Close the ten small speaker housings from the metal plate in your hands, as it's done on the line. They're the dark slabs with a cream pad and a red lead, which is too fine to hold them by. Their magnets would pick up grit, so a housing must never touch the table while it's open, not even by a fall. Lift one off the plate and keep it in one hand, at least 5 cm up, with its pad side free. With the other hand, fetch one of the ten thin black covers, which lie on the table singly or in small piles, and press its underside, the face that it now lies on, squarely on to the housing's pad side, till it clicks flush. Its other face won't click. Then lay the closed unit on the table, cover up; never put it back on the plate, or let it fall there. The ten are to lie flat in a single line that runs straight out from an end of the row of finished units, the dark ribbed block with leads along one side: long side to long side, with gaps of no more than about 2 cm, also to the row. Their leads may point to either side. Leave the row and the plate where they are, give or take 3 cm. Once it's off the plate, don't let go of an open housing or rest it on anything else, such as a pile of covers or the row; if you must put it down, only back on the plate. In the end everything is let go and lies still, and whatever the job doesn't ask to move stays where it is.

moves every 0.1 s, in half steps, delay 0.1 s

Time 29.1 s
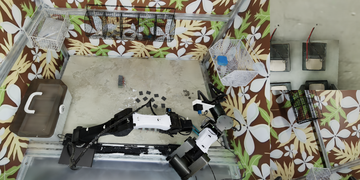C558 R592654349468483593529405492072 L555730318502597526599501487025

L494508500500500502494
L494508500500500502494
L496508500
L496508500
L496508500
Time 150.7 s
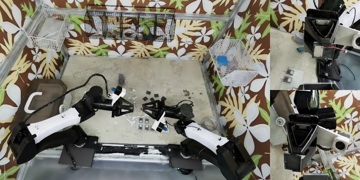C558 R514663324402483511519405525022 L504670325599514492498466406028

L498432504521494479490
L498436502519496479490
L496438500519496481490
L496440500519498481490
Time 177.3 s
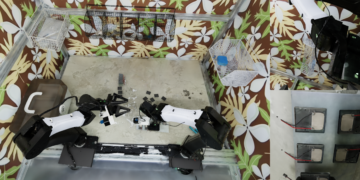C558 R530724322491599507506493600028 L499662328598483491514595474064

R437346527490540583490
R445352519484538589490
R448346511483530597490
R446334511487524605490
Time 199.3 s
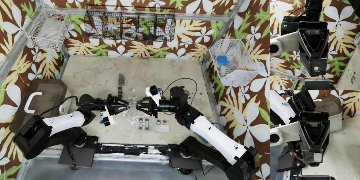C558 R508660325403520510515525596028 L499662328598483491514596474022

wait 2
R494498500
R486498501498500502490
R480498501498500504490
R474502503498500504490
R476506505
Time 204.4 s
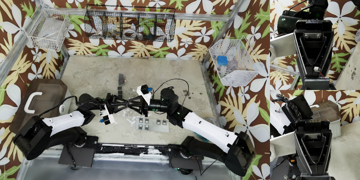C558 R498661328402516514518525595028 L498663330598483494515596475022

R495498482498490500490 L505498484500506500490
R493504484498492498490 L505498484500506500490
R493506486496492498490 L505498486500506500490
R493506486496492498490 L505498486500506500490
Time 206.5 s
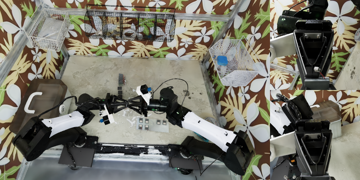C558 R497661328402516514517525595028 L498663330599484495514596474022

R483496483498492500490 L511494483502508498490
R505492482498492500490 L511492483502508498490
R503494482498492500490 L511490481502508498490
R499500486498492498490 L511492483502508498490
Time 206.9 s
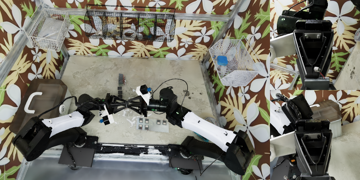C558 R497661328402516513517526595028 L498663330599484495514595474022

R495500488498494500490 L507492488502506498490
R494500490500494500490 L507494490502506500490
R494500490500494500490 L507494490502506500490
R494500490500494500490 L507492490502506500490
R494500490500494500490 L507494490502506500490
R494500490500494500490 L507494490502506500490
R494500490500494500490 L507492490502506500490
R494500490500494500490 L507494490502506500490
R494500490500494500490 L507494490502506500490
R494500490498494500490 L507492490502506500490
R494500490498494500490 L507494490502506500490
R500500490500494500490 L507492490502506498490
R505498490500494500490 L507494490502506500490
R503498490 L505492490502506500490
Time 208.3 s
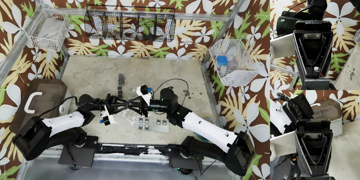C558 R498661327402517513517526595028 L498663329598484494514595473022

R502498490 L505494490504506500490
R500500490500494500516 L504494492
R500502492500494500516 L502496494
R500502492500494500513 L502496496
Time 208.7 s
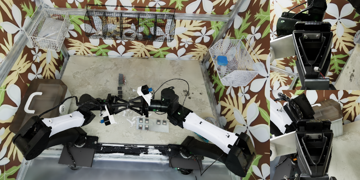C558 R498661327402516512516526595037 L499663328598484492514595473022

R500502492 L496502504
R498502494 L496504506
L496502504
R512500497500500498500 L498502504
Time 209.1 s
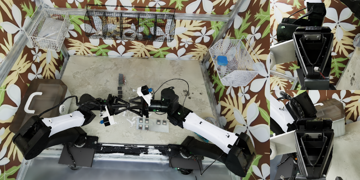C558 R498661326402516510514527595043 L500662327598484490513596474022

R526496499 L498502504
R542494496502500494500 L498502504
R552492495502500494500 L498502502
R548494492502498494500
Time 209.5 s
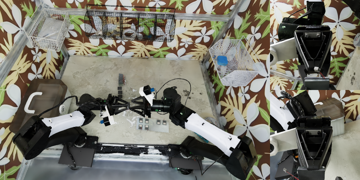C558 R502660326402517511515526595043 L500662328598484490513596475022

R540496490500496494500
R523498489498496494500
R512498491
R504492492
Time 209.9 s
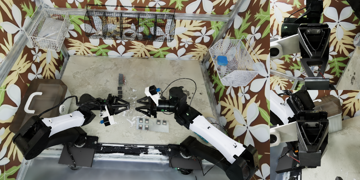C558 R507661326403520510515526595043 L500662328598484490513596475022

R504486496
R502484498 L498504502
R502482500 L500504502
R502480500
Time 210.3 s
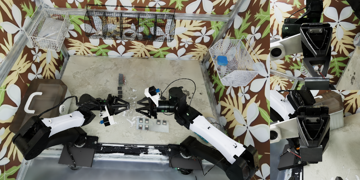C558 R508662325403522509515527595043 L499662328598484490514596475022

R502484500
R502490500
hold
hold
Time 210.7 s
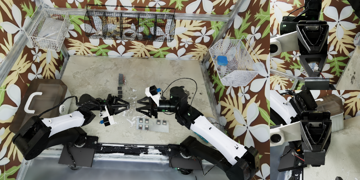C558 R508659325403520509514526596043 L499662328598483491514596475022

hold
R490500502500500502500
R480500503
R472500505500502506500
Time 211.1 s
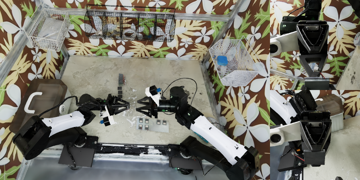C558 R508660325403520509515526595043 L499662328598483491514596475022

R468500506500502508500
R468498508502504508500
R470502507500506508500
R474508507498506504500
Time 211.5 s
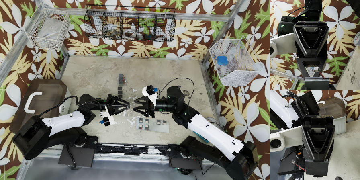C558 R504659325402518508512525596043 L499662328598484491514596475022

R476510507498506502500
R480514507496506500500
R480514507
R482510507
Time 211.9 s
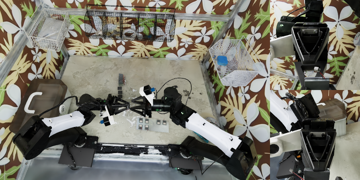C558 R501659325402517508513525596043 L499662328598484491514596475022

R484508505
R486506505
R486504505
R486502505
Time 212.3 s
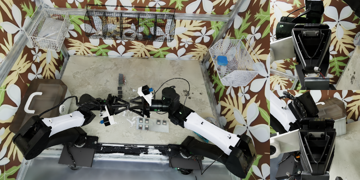C558 R499660326402517509513526596043 L499662328598484491514596475022

R488502505
R490500502
R492498502
R492498502
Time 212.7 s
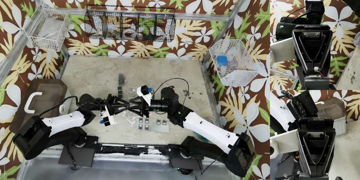C558 R498661326402518509513526596043 L499662328598484491514596475022

R492498502
R494500502
R494500502
hold
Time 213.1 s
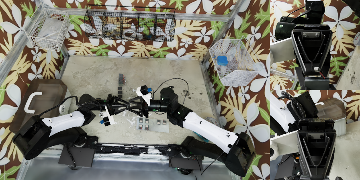C558 R498660326402517510514526596043 L499662328598484491514596475022

hold
hold
R502504500
R502506498
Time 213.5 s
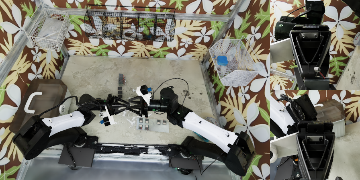C558 R497660326402516511515526595043 L499662328598484491514596475022

R502506498
R502506498
R502506498
R502508498
R502510496
R504510496
R502506496
R502502496
R502498498
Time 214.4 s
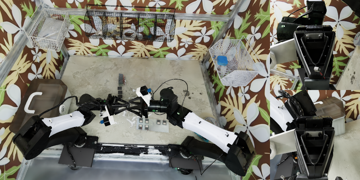C558 R498662326402518510515527595043 L499662328598484491514596475022

R502496498
R502494498
R502494498
R502496498
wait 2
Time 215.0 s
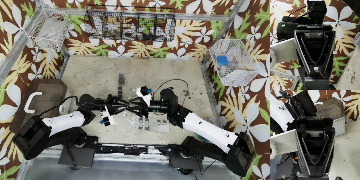C558 R498662326402517510515527595043 L499662328598484491514596475022

hold
hold
R500500500500500500472
R500500500500500500472
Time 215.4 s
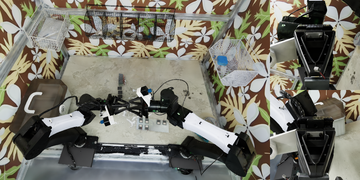C558 R498661326402517510515526595037 L499662328598484491514596475022

R500500500500500500485
R500500500500500500488
R500500500500500500488
R500500500500500500488
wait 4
L500500500500500500522
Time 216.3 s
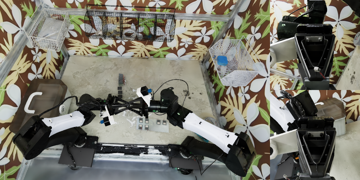C558 R498661326402517510514527595028 L499662328598484491514596474022

L500500500500500500522
L500500500500500498516
L500500500
hold
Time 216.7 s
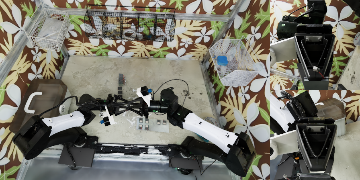C558 R498661326402516510514526595028 L499663328598483491514596475043

L498496500
R518498499
R534496496
R558488503494502498490
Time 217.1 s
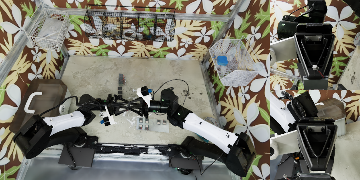C558 R499661325402516510514526595028 L499663328598483491514596474043

R573484510490504495490
R539484550463514480490 L505498488500504500500
R496482584438524469490 L511498477500510500500
R458488614424534460490 L523500449500520500500
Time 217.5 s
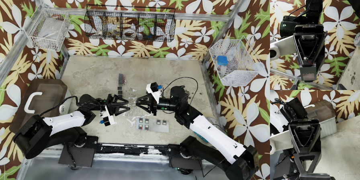C558 R507656331403519517523531592028 L500662327598483490514596474043

R444528629413546450490 L532500426500530502500
R442578623411556440490 L534500418500532502500
R444592613417560436490 L530500426500528502500
R447620603426564430490 L524500451502520500500
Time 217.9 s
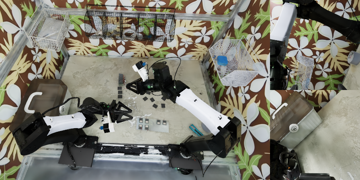C558 R495657353415548523549555568028 L504663314595483473509595471043

R453644594432566423490 L519498471502512500500
R463674570444566417490 L511494489504504498500
R475688551454566412490 L508486496506500496500
R495694528468560415490 L506486502506500496500
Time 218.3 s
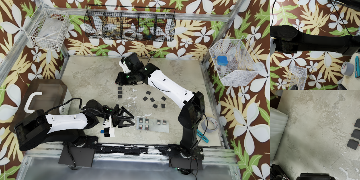C558 R480677370444579523581548533028 L506664309593484466505595469043

R509688516478554419490 L506486504506500496500
R528660505485540435490 L506486504506500496500
R534628502490528450490 L506486502506500496500
R540586498492518466490 L504488502506500496500
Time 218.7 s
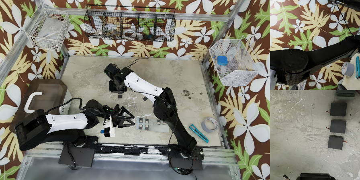C558 R476706372480596521598519510028 L506664309593484466505595469043

R532554502495512476490 L502494500
R522532503497506484490
R518526501497504486490
R516520499497504488490
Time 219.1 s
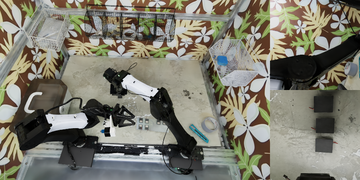C558 R478714372489597520599511505028 L507663309593483466507596471043

R514518499498504490490
R514516499498502490490
R514518499498502490490
R512516497498502492490
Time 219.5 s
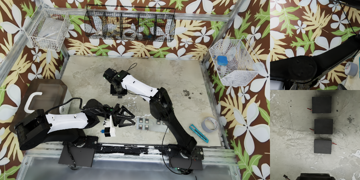C558 R479714372490597520599509504028 L507662309593483466507596471043

R510510498498502494490
R506504500
hold
hold
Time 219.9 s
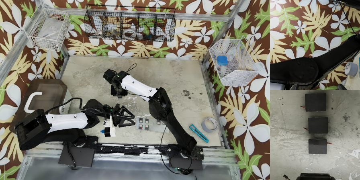C558 R480716372493598519600506503028 L507662309592483466507596471043

hold
R494516500498500498490
R490530498496500494490
R492550494492500492490
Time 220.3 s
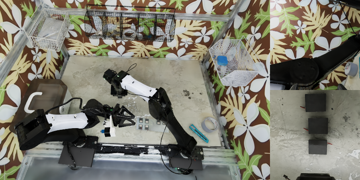C558 R480717373494598519600506503028 L507662309592483466507596471043

R499560488489500489490
R505554484489498489490
R503540486492498492490
R501524488496498496490
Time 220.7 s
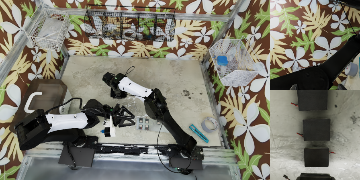C558 R480726372500599514600500503028 L507662309592483466507596471043

R500516490498498498490
R500516492498498498490
R500520490
R500520490496498496490
R502522490496498496490
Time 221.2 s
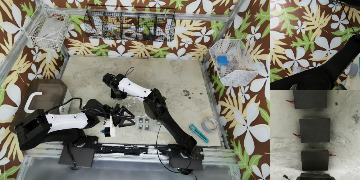C558 R480728372500599514600499503028 L507662309592483466507596471043

R500518490
R500508490
R498502492
R498502492
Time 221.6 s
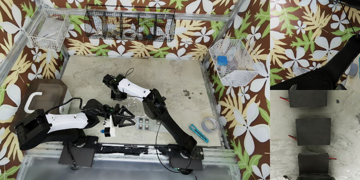C558 R480730371502599513600498503028 L507662309592483466507596471043

R500502492
R500502494
R502502496
R502502498
R502502498
R502502498
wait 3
R502502498498500500514
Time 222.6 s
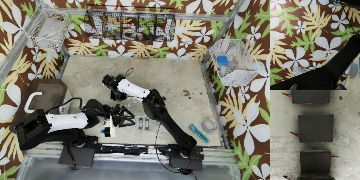C558 R480730371502599512600498503028 L507662309592483466507596471043

R502502498500500500507
hold
hold
R498496502
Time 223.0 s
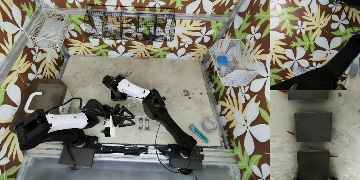C558 R480731370503599512600497503035 L507662309592483466507596471043

R498496502
R498496502
R494482504502500504507
R492468506504500506507
R492424506507500512500
R490382506511500515500
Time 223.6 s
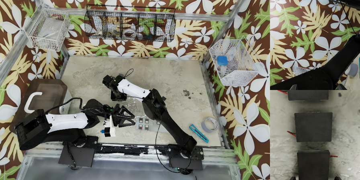C558 R480731370503599512600497503041 L507662309592483466507596471043

R512334491511502519500
R529300479511504523500
R562306451511506525500
R589334432507508526500
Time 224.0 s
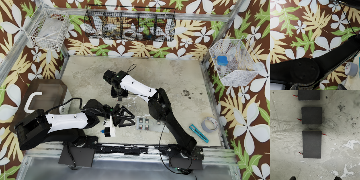C558 R483712368496599515600504503041 L507662309592483466507596471043

R608394415505510524500
R606434415505512528500
R602482415507512528500
R596506419507512530500
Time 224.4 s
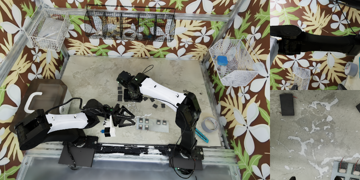C558 R504697349490598515600510501041 L507662309592483466507596471043

R577532436509512530500
R562546449509510530500
R527554477507508522500
R502554498503506512500
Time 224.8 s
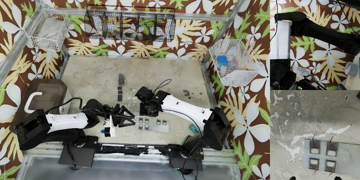C558 R523706333485598515599516497041 L507662309592483466507596471043

R481536517500506508500
R479526521500504504500
R485512517
R489502515500504504500
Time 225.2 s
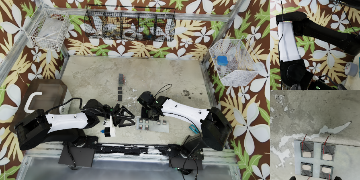C558 R523714332485598513599516495041 L507662309592483466507596471043

R491494512502504506500
R493494512502504506500
R493494512502504504500
R495494510
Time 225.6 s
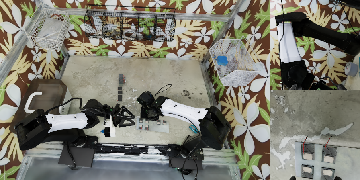C558 R523715333485598513599516495041 L507662309592483466507596471043

R495494510
R494494508
R494494508
R494494506
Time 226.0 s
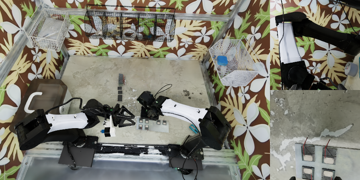C558 R523715333484598514598517494041 L507662309592483466507596471043

R494494506
R494494504
R496496502
hold
